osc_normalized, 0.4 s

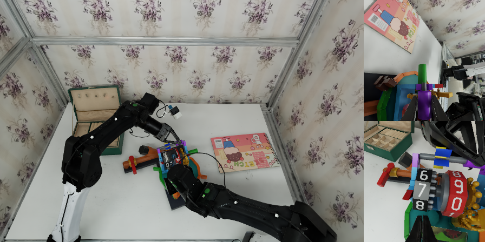R 259 -35 142, 73 39 -56, 47 -88 -1, 0. L 370 -58 174, -27 -84 -46, -61 -22 76, 17. Camera -113 -62 867, 65 -1 -76, 0 -100 2

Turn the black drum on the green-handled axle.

[0.003, 0.003, -0.001, 0.000, -0.006, -0.007, 1.00, 0.000, 0.000, 0.000, 0.000, 0.000, 0.000, 1.00]
